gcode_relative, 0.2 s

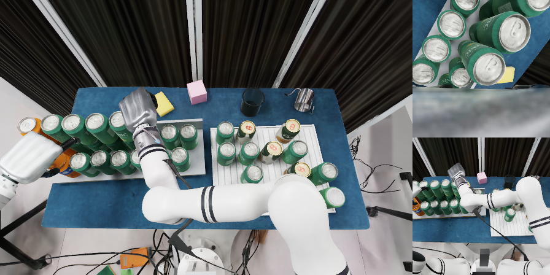R 485 160 308, 21 18 -96, 76 59 28, 75, tips -27 81 134, -36 142 143, -42 84 99, -60 84 95, -65 80 62. L 367 361 298, 21 -19 -96, 77 -58 29, 86, tips 19 76 138, 31 149 143, 34 83 89, 46 79 72, 62 74 65. Camera 198 -12 861, 38 0 -93, 1 -100 0

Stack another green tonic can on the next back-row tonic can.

T1 G91 G1 X-3.8 Y-17.3 Z-2.8 A0.6 B-0.6 C1.4 S82.8
T2 G91 G1 X11.8 Y-25.8 Z-1.0 A-0.6 B0.2 C-0.8 S91.5
